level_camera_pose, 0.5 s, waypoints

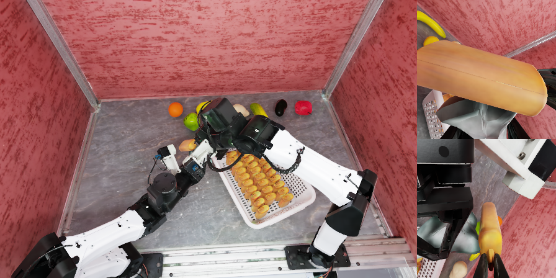R -39 609 399, -57 72 39, -61 -69 39, 5. L -36 673 380, 53 11 84, 46 -87 -18, 41. Camera 890, -1 83 56, 100 2 0
R490652350443572539439431539005 L491668345553511584546413482041

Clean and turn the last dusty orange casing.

R496648346443571540440430538000 L491667345552508585544412481030
